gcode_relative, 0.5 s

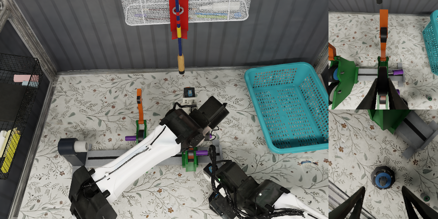R 187 -130 77, 25 23 -94, 69 -73 0, 77. L 373 -30 196, 56 1 -83, 2 -100 0, 18. Camera -16 -7 924, 53 7 -85, 2 -100 -7

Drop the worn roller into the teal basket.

T1 G91 G1 X-0.4 Y-0.5 Z-6.8 A0.2 B0.0 C-0.1 S77.1
T2 G91 G1 X0.1 Y-0.5 Z-0.1 A0.0 B0.0 C0.2 S14.7
